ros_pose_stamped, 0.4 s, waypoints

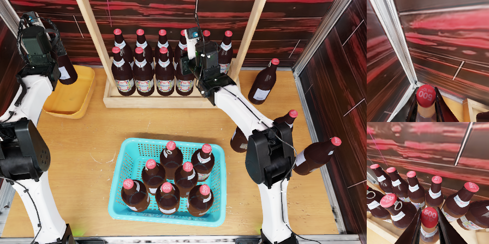R 618 -53 239, 89 32 -32, 34 -94 0, 28. L 651 430 264, 89 37 -26, 38 -92 -1, 29. Camera -7 -12 867, 48 -4 -88, -1 -100 3
right_pose: {position: {x: 0.6185, y: -0.0531, z: 0.2394}, orientation: {x: -0.801, y: -0.142, z: -0.573, w: 0.101}}
right_gripper: {position: 0.0284}
left_pose: {position: {x: 0.6507, y: 0.4305, z: 0.2637}, orientation: {x: -0.780, y: -0.152, z: -0.595, w: 0.122}}
left_gripper: {position: 0.0288}

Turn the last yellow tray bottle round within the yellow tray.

right_pose: {position: {x: 0.6183, y: -0.0532, z: 0.2394}, orientation: {x: -0.805, y: -0.142, z: -0.568, w: 0.100}}
right_gripper: {position: 0.0000}
left_pose: {position: {x: 0.6384, y: 0.4232, z: 0.2985}, orientation: {x: -0.783, y: -0.128, z: -0.601, w: 0.100}}
left_gripper: {position: 0.0000}
